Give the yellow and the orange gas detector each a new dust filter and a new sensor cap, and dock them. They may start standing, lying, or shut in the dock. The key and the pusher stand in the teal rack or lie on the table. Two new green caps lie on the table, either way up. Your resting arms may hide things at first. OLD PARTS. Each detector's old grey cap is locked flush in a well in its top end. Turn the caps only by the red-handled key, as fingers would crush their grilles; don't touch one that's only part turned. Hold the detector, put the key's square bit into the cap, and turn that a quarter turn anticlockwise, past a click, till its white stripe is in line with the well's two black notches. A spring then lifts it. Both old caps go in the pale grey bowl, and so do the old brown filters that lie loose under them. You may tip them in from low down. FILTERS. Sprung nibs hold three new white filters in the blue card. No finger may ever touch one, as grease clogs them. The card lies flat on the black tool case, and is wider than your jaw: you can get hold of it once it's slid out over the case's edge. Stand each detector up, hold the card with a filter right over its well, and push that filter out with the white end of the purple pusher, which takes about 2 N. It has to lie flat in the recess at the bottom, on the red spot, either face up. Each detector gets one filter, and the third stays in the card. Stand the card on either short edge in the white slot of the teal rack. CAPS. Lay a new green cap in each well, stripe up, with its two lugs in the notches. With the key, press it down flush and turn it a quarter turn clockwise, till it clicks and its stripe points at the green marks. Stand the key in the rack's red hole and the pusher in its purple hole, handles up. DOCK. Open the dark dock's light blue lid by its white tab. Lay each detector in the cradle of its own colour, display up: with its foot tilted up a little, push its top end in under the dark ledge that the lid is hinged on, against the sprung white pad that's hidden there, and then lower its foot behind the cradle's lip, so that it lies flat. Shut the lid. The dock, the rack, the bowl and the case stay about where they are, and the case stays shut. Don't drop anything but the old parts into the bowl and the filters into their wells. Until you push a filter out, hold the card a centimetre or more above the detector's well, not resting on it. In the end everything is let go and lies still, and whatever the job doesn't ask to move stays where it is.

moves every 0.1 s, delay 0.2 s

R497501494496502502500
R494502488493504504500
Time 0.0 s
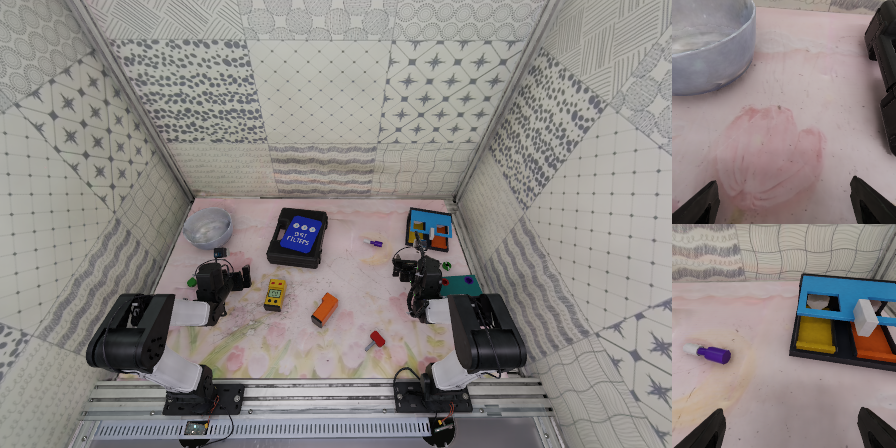C551 R561707382505540592600499495094 L409715374497554584600496506094

R491501479487508507500
R488499473484511509500
R489502468480513511494
R491507465477515511494
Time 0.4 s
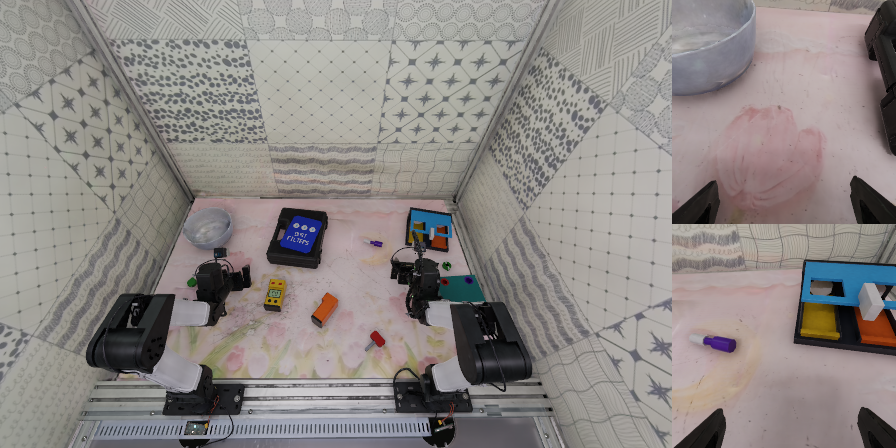C551 R559707378505547588600502493094 L409715374497554584600496506094

R492512461474516511495
R492514459473517511500
R492512457473517510500
R493510457474517510500
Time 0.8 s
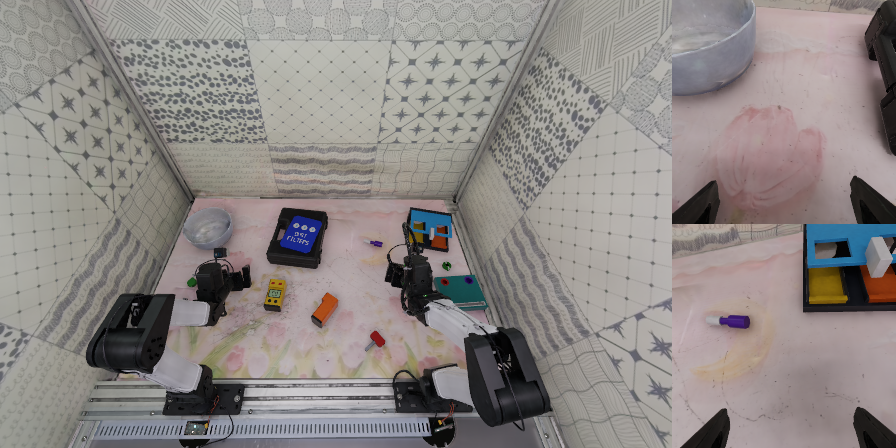C551 R553707369506563577598511483088 L409715374497554584600496506094

R493508456475517510495
R492506456475517510495
R491505456475516510500
R488504457475515510500
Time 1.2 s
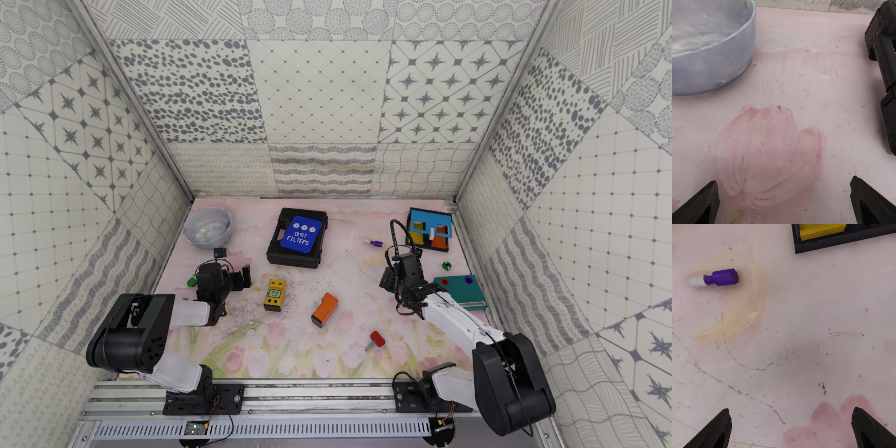C551 R548709359507581558593515468084 L409715374497554584600496506094

R487505456475515511500
R486507454474515511500
R486506454473515511494
R485505454473514511494
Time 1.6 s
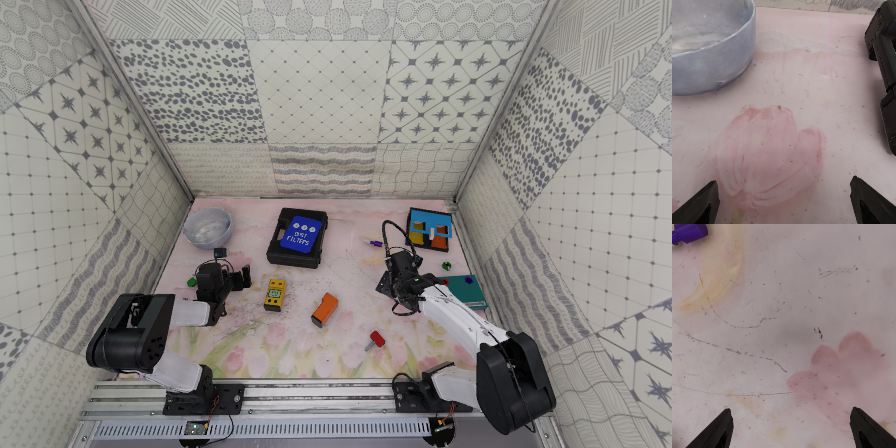C551 R544710349504592539587516453083 L409715374497554584600496506094

R484503455474514511495
R483503454474514511500
R488501465480510508500
R489500468481509507500
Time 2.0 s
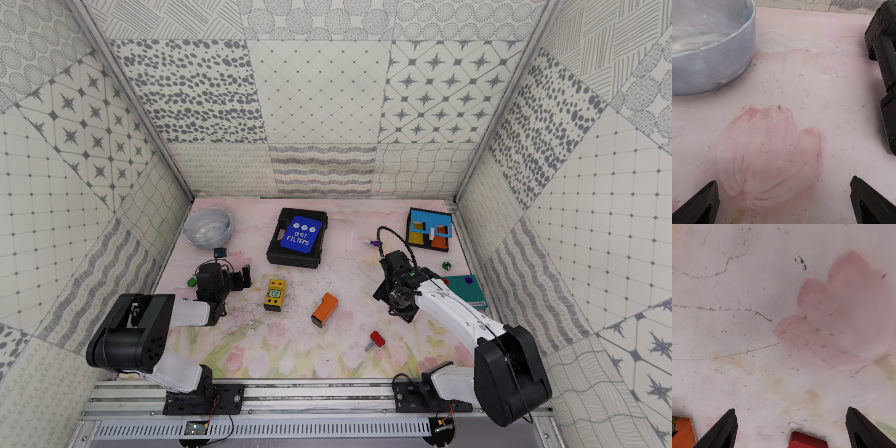C551 R539712338497598518578513439077 L409715374497554584600496506094

R489499471483508507500
R489499472483508506500
R492498477487506504500
R494498479488505504495
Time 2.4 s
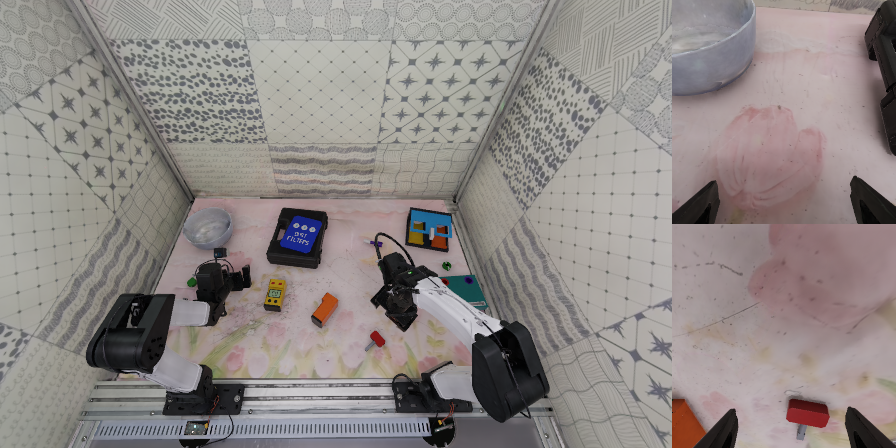C551 R536712330489599503571510431076 L409715374497554584600496506094

R495497481489505503495
R495497481489505503500
R496498481489504502500
R496498481489504502500
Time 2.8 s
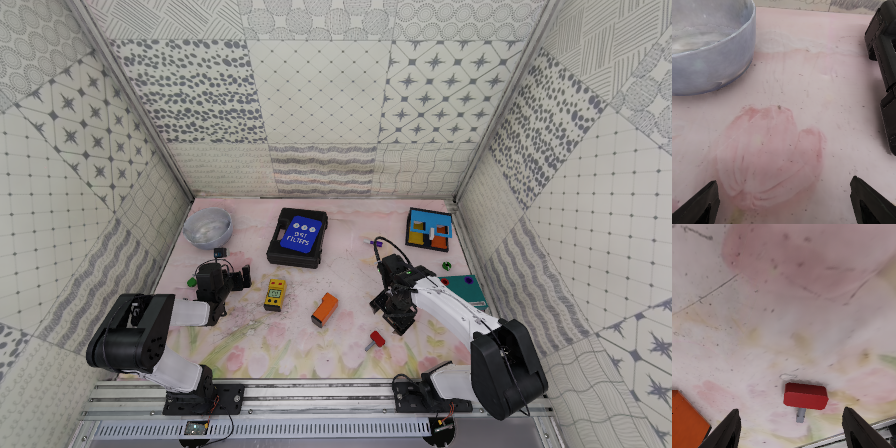C551 R533713326485599496568507427072 L409715374497554584600496506094

R496499481489504502500
R497499481489504502500
R498499484491502501500
R500499485492501500500
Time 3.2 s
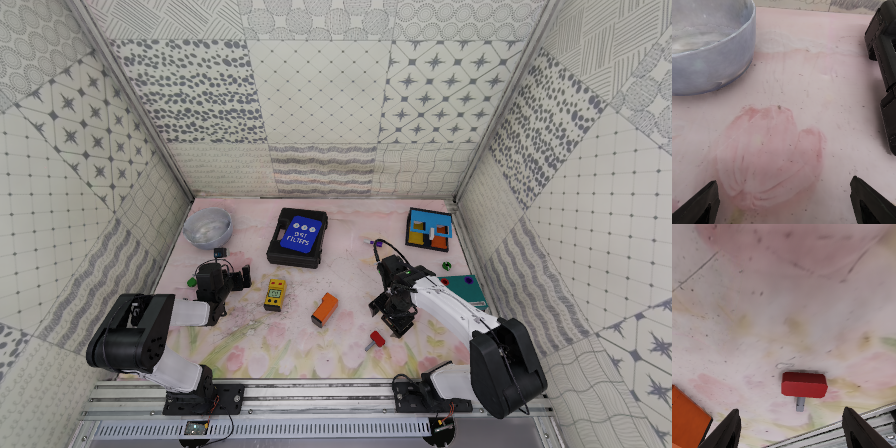C551 R532712324481598491565505424072 L409715374497554584600496506094

R502499487493501499500
R502500488494501498500
R503500488494501498500
R503500488494500498500
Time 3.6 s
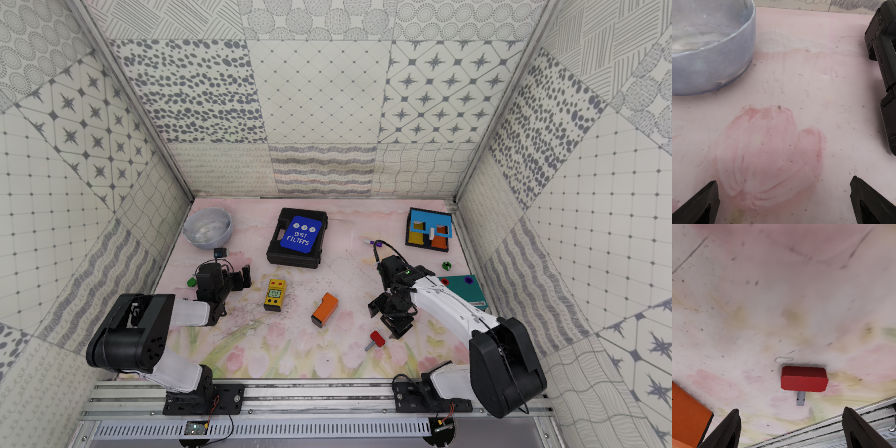C551 R531712323479597489564505423072 L409715374497554584600496506094

R503500490495500498500
R502500493496500499500
R501499496
hold
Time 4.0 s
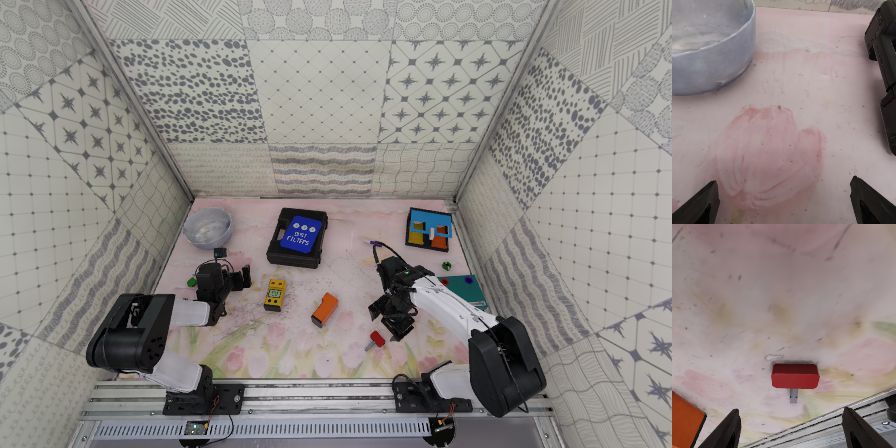C551 R531712321480597485564501423072 L409715374497554584600496506094

hold
hold
R499499502
R499499502
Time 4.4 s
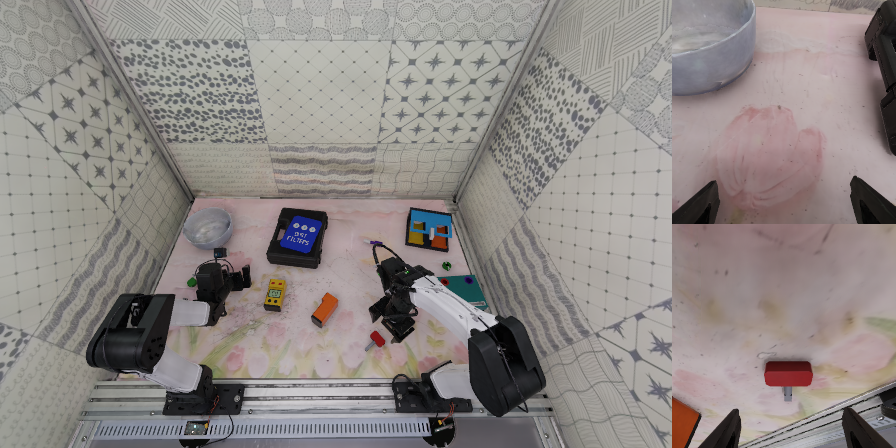C551 R532712320481597483563499423072 L409715374497554584600496506094

R499499502
R499499502
R499499502
R499500502
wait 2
R499503500
R498506499
R496511497
R496515495500499500500
R496520493
R497521493
R497521495
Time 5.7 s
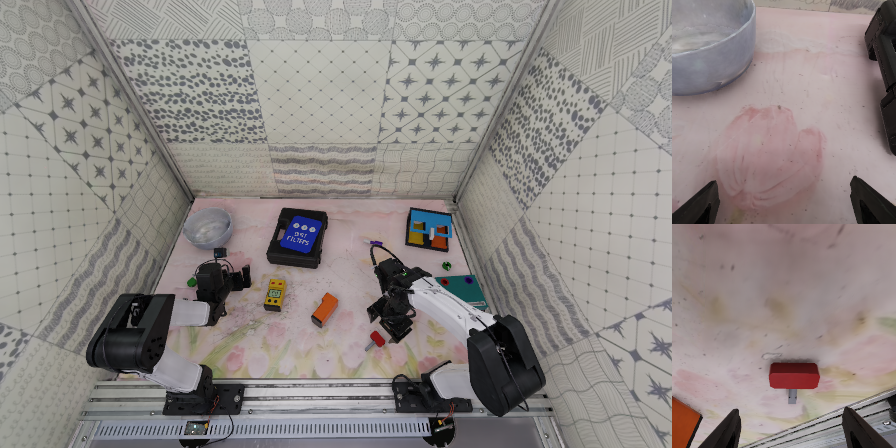C551 R530714320480597484564500423072 L409715374497554584600496506094

R497521496
R497520497500500500494
R497519496500500500494
R498514497 L505488498498501501500
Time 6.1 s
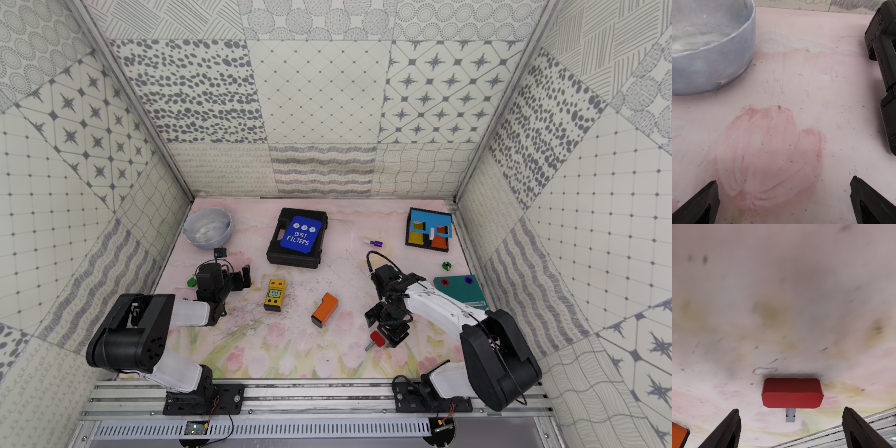C551 R529720318481597483564499423071 L409715374497554584600496506094

R499509497 L510477495496502501500
R500506498 L519466492493504503500
R501505497 L525460492492505504500
R502505496 L519475491491504504500
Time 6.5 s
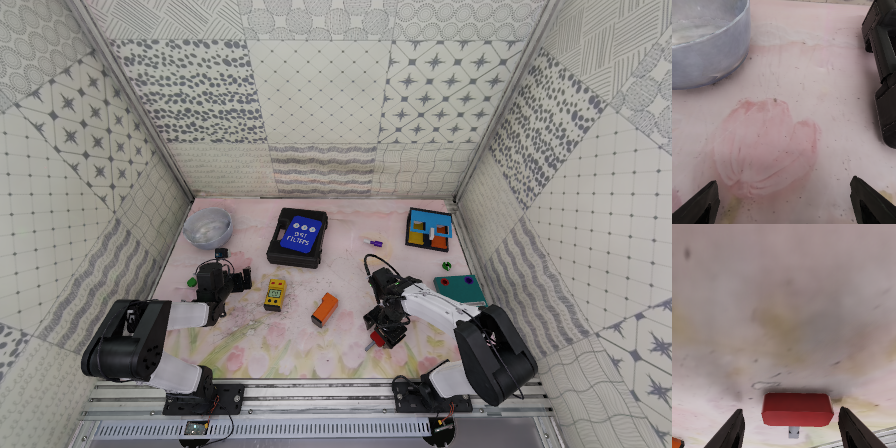C551 R528722318480597484564500423067 L411713372499556583600496504094

R503505495 L518494484486503505500
R502504495 L520504479482503506500
R502503497500500499467 L527501478482505506500
R500501499500500500467 L531494480485506506500
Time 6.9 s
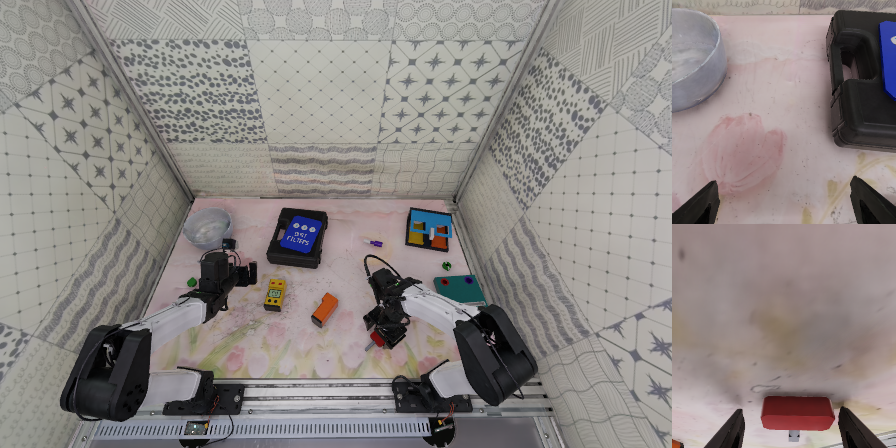C551 R528723318481597484564500423067 L420705371503562578600500496094

R500500500500500500482 L529494480485505506500
R501500500500500500489 L528496479485504506500
R501500500500500500489 L528498479484504507495
R501500500500500500489 L527501479483504507495
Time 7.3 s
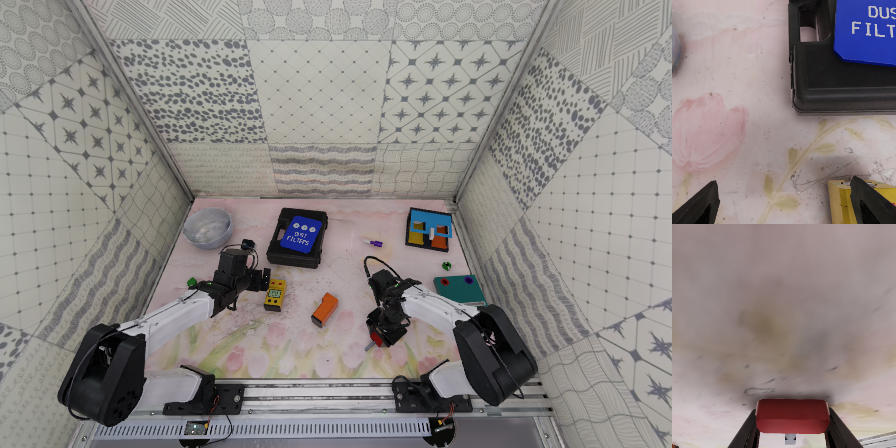C551 R528724317481597483564500423045 L432704365507574567599504485094

R501487500 L527502478483504508500
R501473501 L526501478483504508500
R512467508504501493490 L527500478483504508500
R521465518509502487490 L527500478483504508500
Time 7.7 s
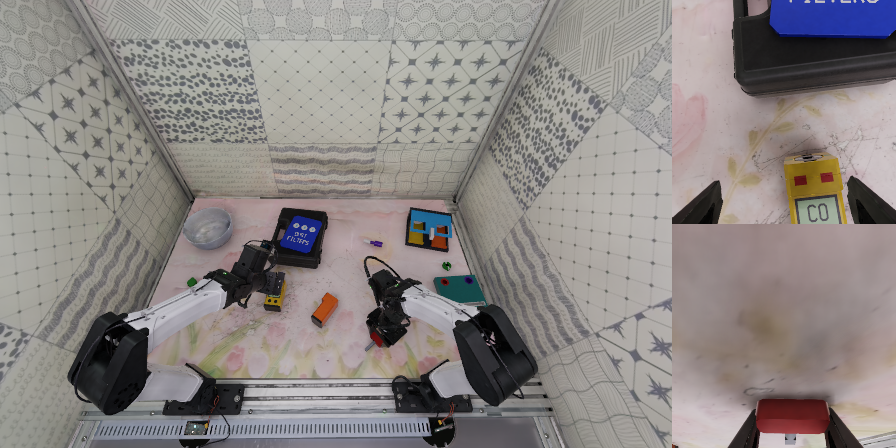C551 R528723317481597483564499423045 L444704360509584554597506476089

R532474522511503480490 L527500477483505508500
R540482523512505475490 L526500476483505508500
R545485525513506473490 L527500476483505507500
R546484528514506473490 L528500475483506507500
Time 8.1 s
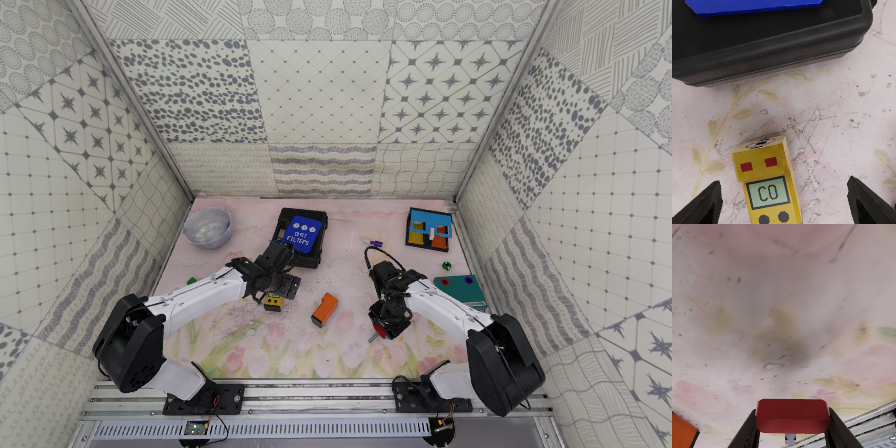C551 R532715322489599490564499423045 L456704355507591540594507466089

R546483530516506473490 L529500474482506507495
R545482532516506473490 L529499473482506507495
R546482532516506472490 L528499472481506507500
R546481533516506471490 L527499472481507507500
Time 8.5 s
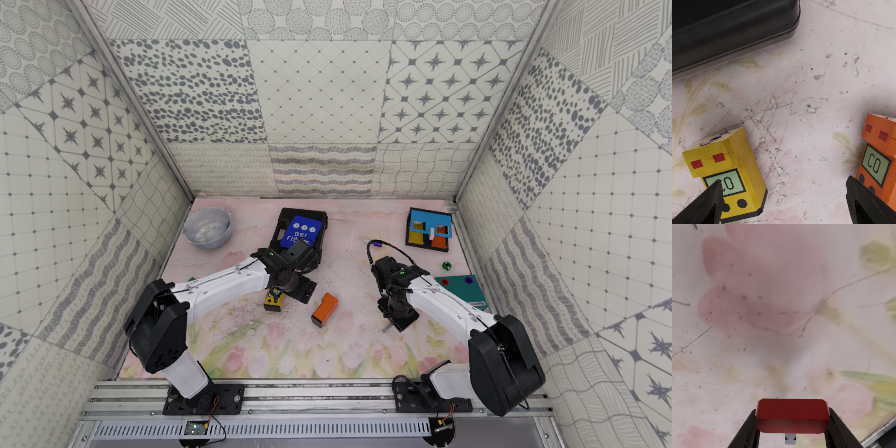C551 R543712328512599502559495419045 L467704350505596526590507457086

R546481534516506471490 L527499471481507508500
R545480535517505471490 L527500471481507508500
R545479537519505472490 L526503470480507509500
R544477537519505472490 L524506470480507509500
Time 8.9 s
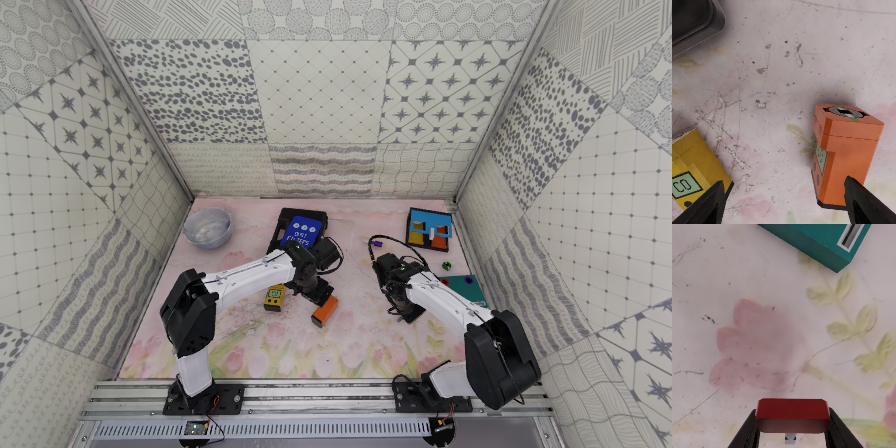C551 R554710336535593512553491416045 L480705345502599511586504449085

R544477537519505471490 L511504475485504508500
R544477536518505470490 L499501480489502506500
R544477536519505470490 L491497485493500505500
R544476534519504470490 L492495491495500504500
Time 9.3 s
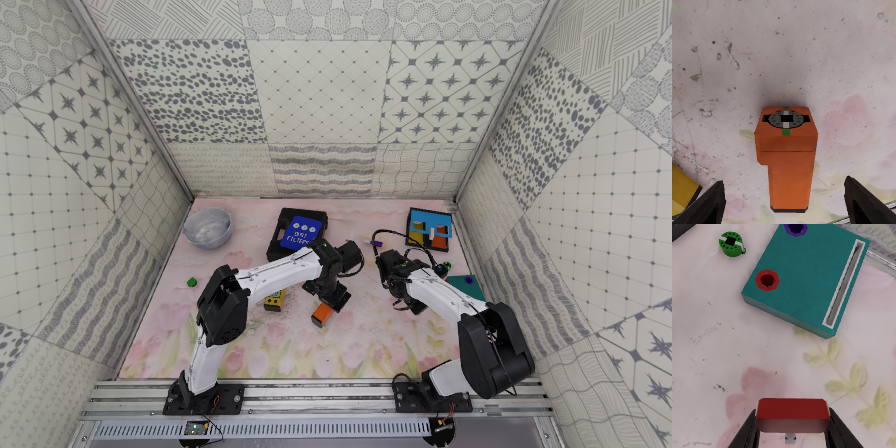C551 R565707344556580522547491412045 L490707340498600498582501442085

R544476533518504470490 L494495494496500503500
R541475532517504470490 L495495495497499502500
R531477526513503476490 L496497496498499502500
R527477523512503478490 L496500496
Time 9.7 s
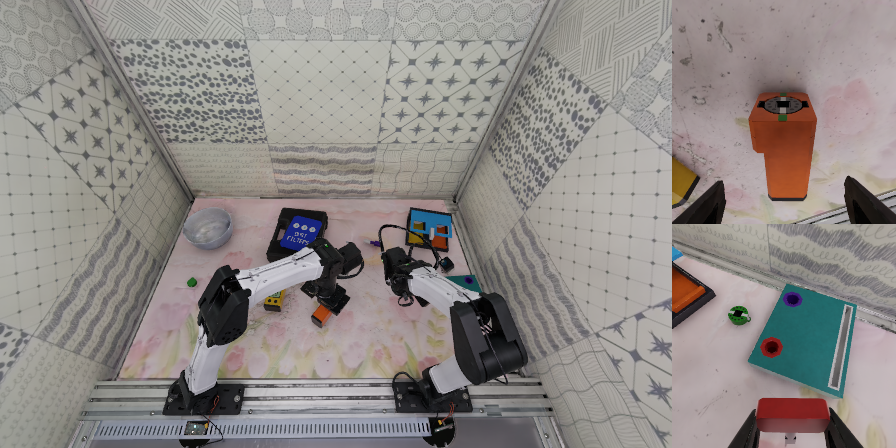C551 R577704353574561529540495409045 L489707338496600495581500442085

R524477521512503479490 L498500498
R524479519511503480490
R521481516510503482490
R517485513508503485490
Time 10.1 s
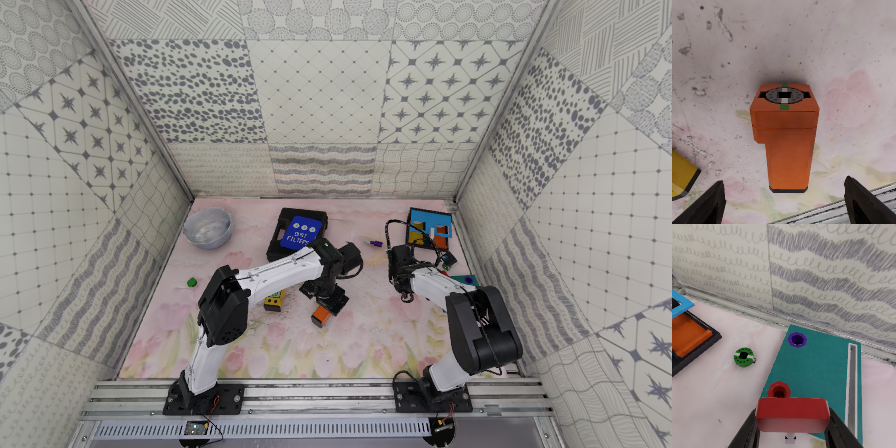C551 R584702359583545533538496408045 L488706337494600493582501442085

R513489510507503488490
R510493508506503490490
R510494506506503491490
R509495505506504492490
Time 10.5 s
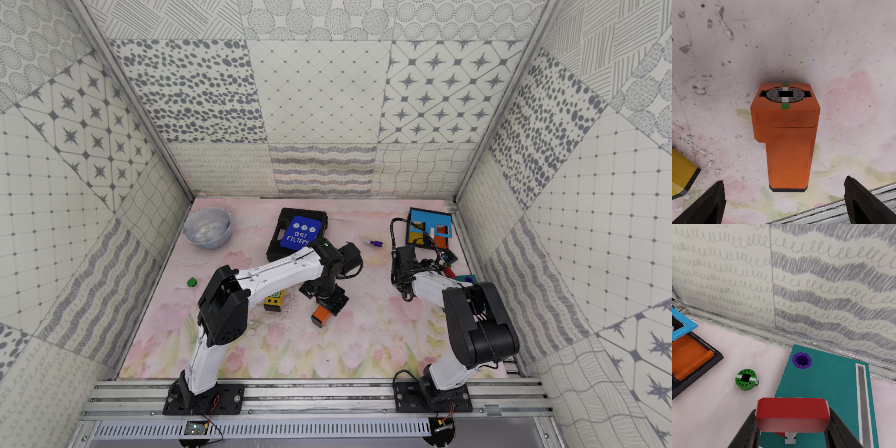C551 R588702362587536535538497408045 L488706337494600493582501443085

R510495504505504492490
R508494504505504493490
R508492502504504494490
R507490501504504495490
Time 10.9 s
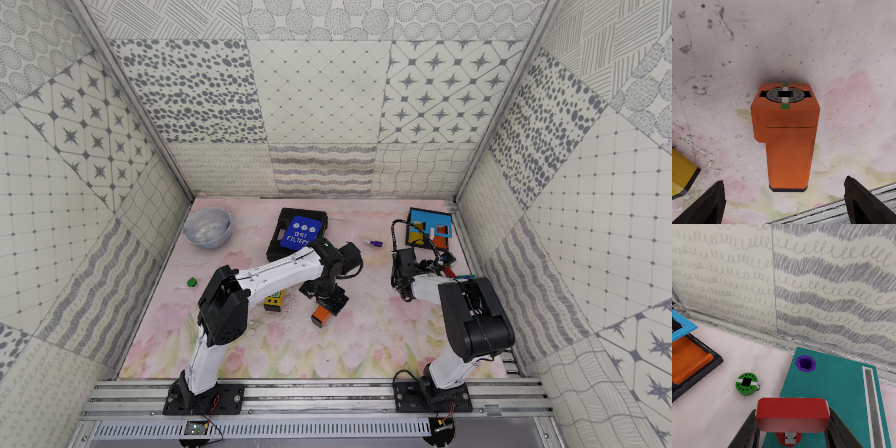C551 R589704363588532535538498407045 L488706337494600493582501443085

R506489500504504495490
R506490499503504495490
R506490499503504495490
R505492499502503496490
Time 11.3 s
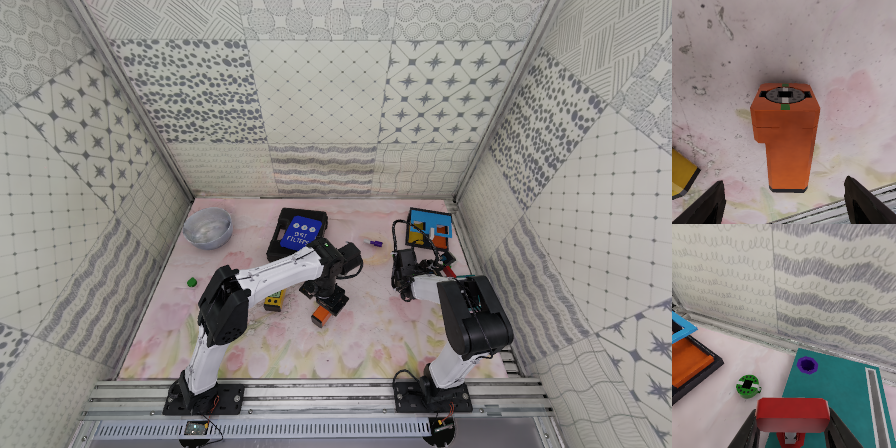C551 R589704364588531535538499407045 L488706337494600493582501443085

R503494500502502497490
R501496501
R501498501
hold
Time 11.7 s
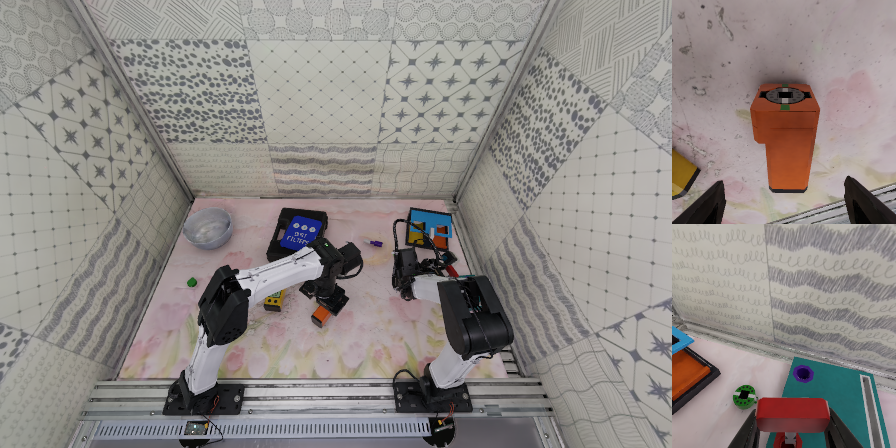C551 R590702364590527533535500406045 L488706337494600493582501443085

hold
hold
hold
R497505500 L501511499500501499494
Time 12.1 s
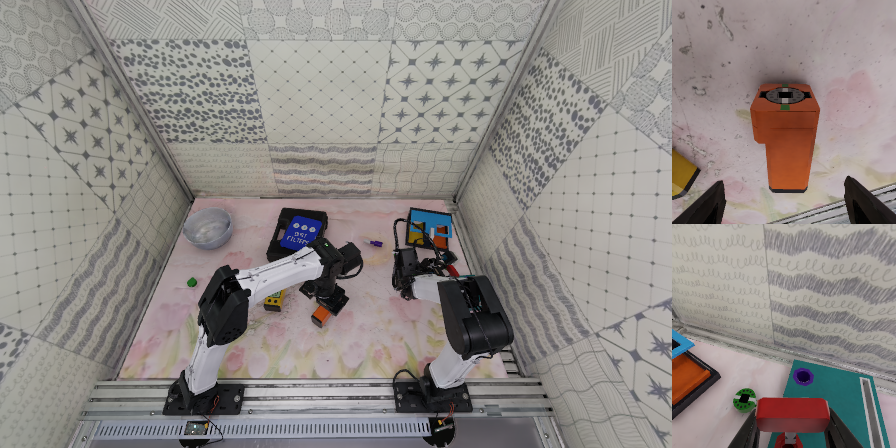C551 R591701364591526533535500406045 L488706337494600493582501443085

R494509500 L502523497500501498494
R493511500 L501534496
R495510500 L500539495
R495505501 L502532497
R496501501 L503528498
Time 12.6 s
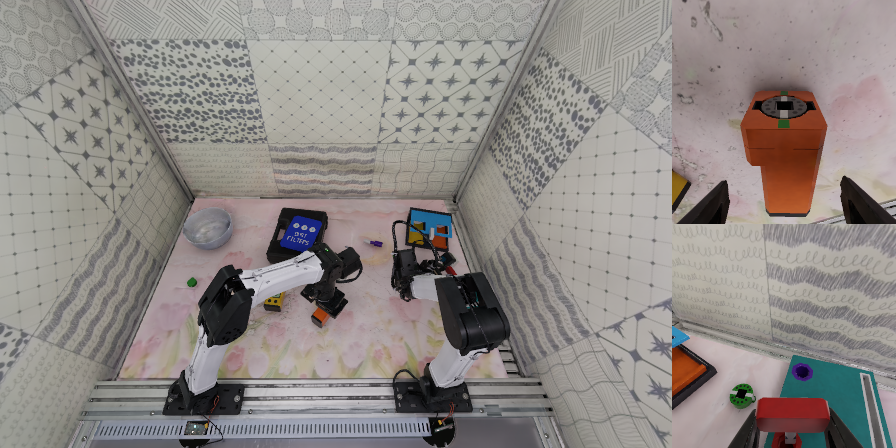C551 R590704363591526532534498406045 L488712337494600493582501443079

R496499501 L502518498
R496499501 L501511498
R496499501 L499506498
R496500501 L498505496
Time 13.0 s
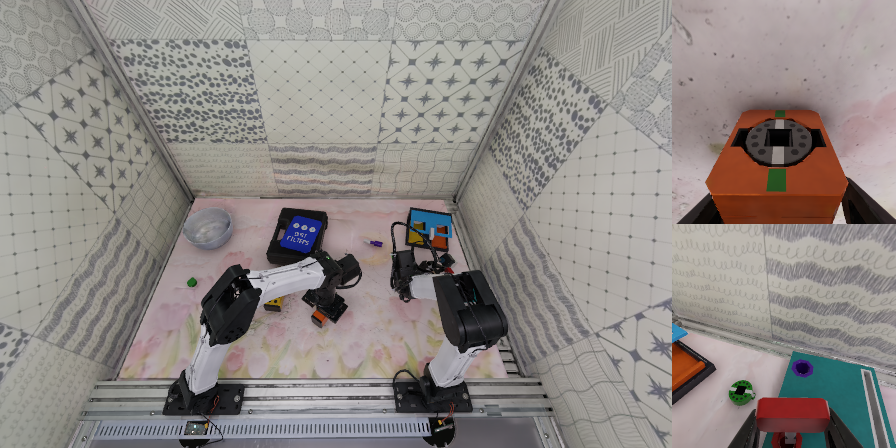C551 R590705363591526532534498406045 L488719337496600494582500443079

R497502501 L496505495
R499503501 L496505495
R500506501 L496505495499501501460
R500507501 L498502497500501500460
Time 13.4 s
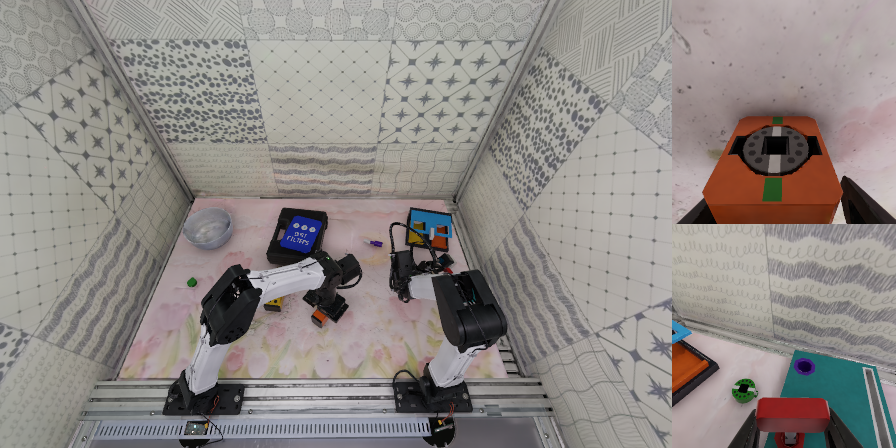C551 R589705363591526533534499406045 L489720337496600494582500443079

R500510501 L499501498500501500466
R500513500 L501498500500500499486
R500511499 L501497501501500499489
R500508499 L501497501501500499489
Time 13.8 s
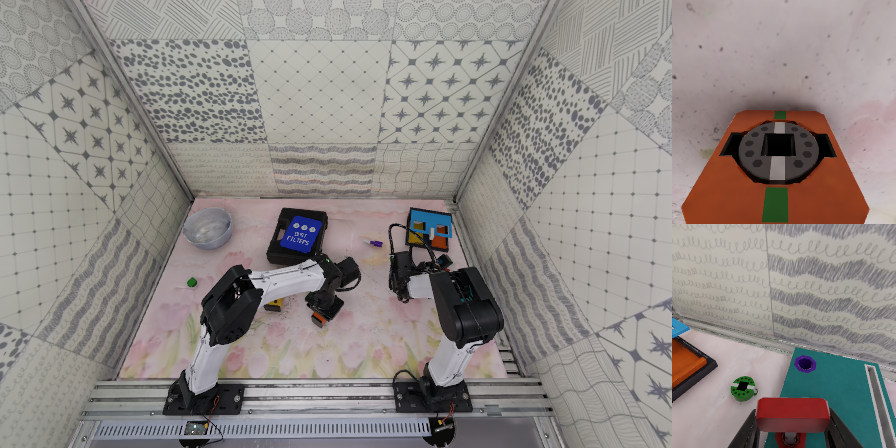C551 R589707364591526532534499406045 L488721336495600493582500442038

R499503499 L501490501501500499489
R499503499 L501485501
R500503499 L501481501
R500503499 L502477502
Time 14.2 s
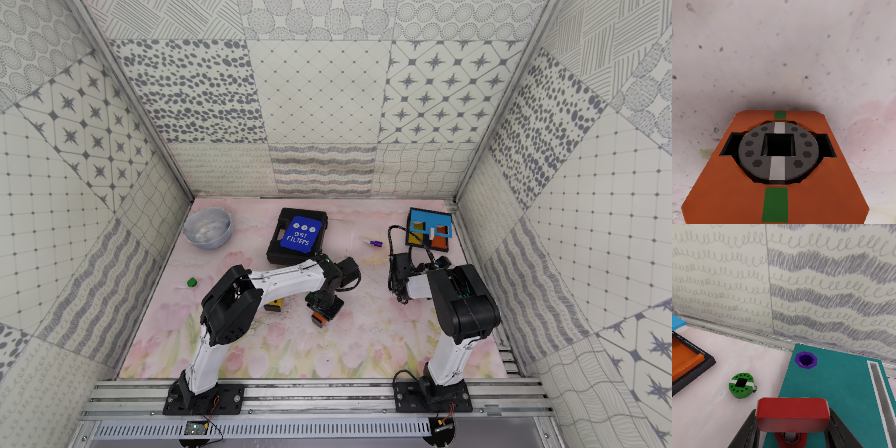C551 R589709364591525532534499406045 L488721336495600493582500442038

R500503499 L503475502
R499502500 L503474503
R499502500 L502475502
L501474502
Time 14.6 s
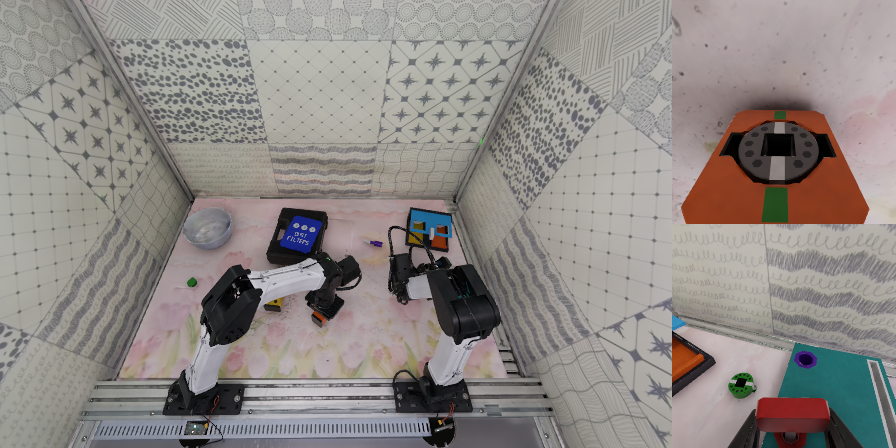C551 R589709364591525533534500406045 L488720336494600492582500442038

L501474502
L502476502502500497490
L502478502502500497490
L502480502502500497490
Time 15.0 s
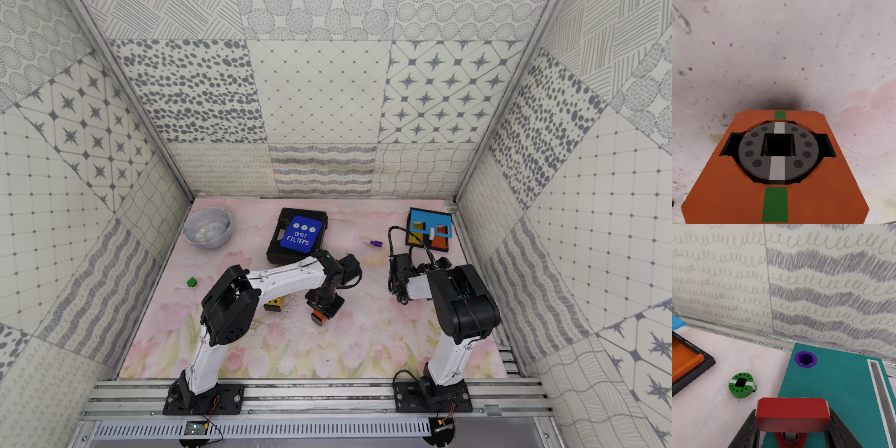C551 R589709364591525533534500406045 L488718336494599492582500442038

L502480503502500497490
L503480503502500497490
L503481503503500497490
L503483503502500497490
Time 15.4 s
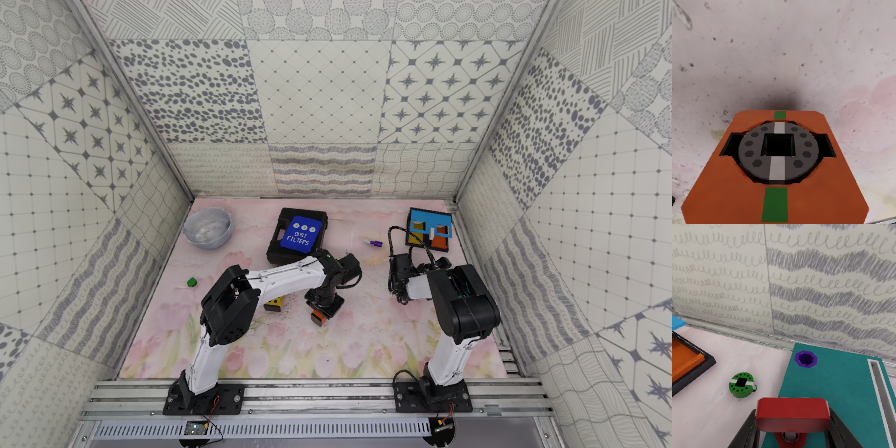C551 R589709364591525533534500406045 L488717335493599491582500442038

L501489502
L500496501
L499502500
L499503500
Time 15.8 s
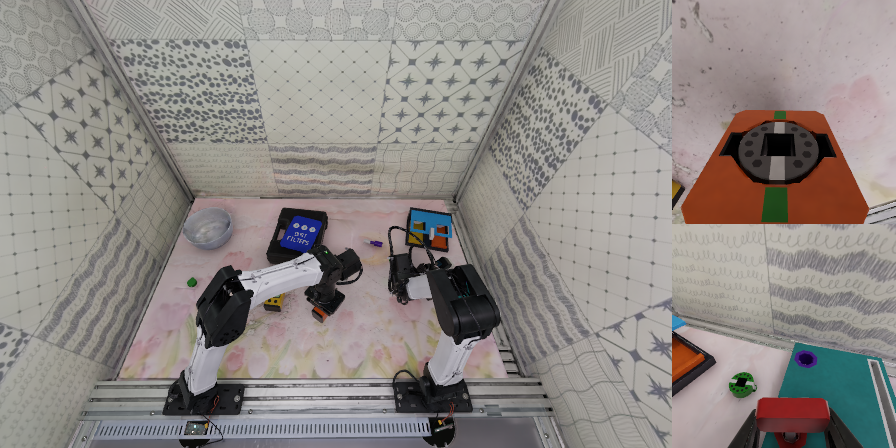C551 R589709364591525533534500406045 L489712336497600494582499442038

L499503500
L499503500
L500503500
L500503500
L500503500
L500503500
L500503500
L500503500
R500502500 L500503500
R500503500 L500503500
R500503500500499500523 L499503500
R500502500500499500523 L499503499
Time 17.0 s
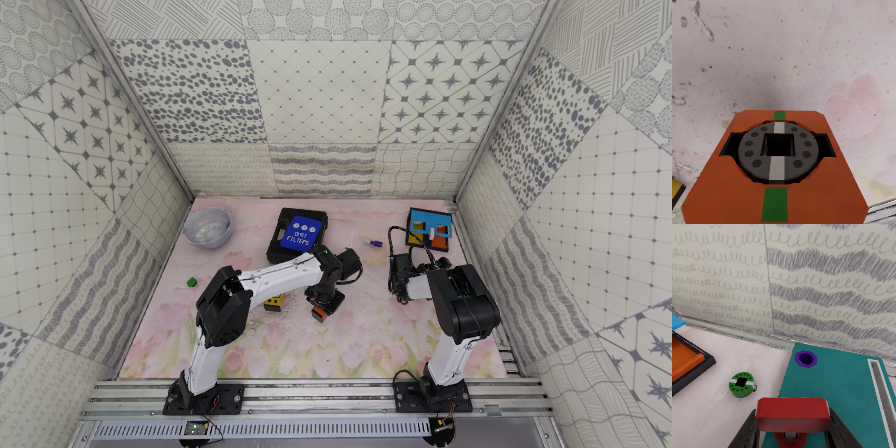C551 R589710364591526533534500406045 L489711336496600493582499442038

R501500500501500500517 L499503499
R501494503 L499503499
R502493503503501498500 L499502499
R502492503503501498500 L499502499
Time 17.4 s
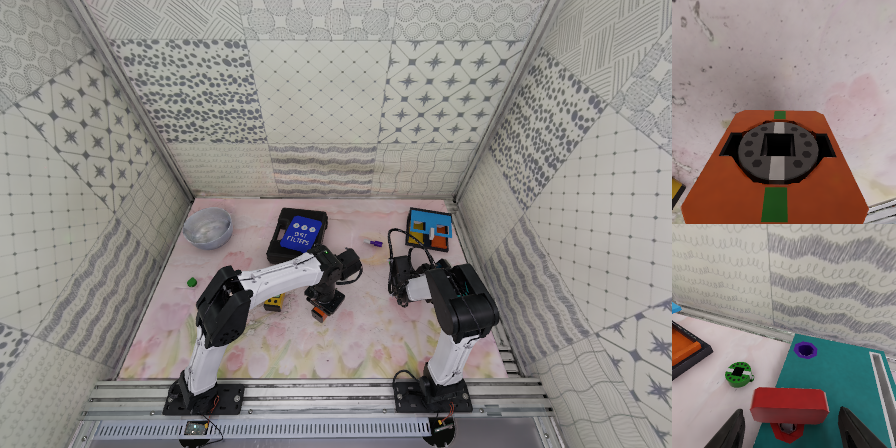C551 R589712363590529534536498407067 L489711336496600493581499442038

R502493503503501498500 L499502499
R502494501502501498500 L499502500
R495492497 L499502500
R487491493
